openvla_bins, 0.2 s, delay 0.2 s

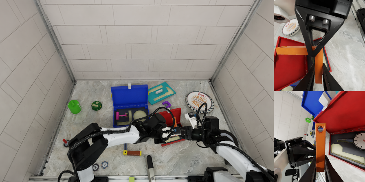R 219 226 810, -85 1 53, 49 36 79, 18. L 174 243 814, 71 28 65, 3 91 -42, 17. Camera 886, 1 -65 -76

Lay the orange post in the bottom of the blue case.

128 128 128 128 128 128 81 128 128 128 128 128 128 31
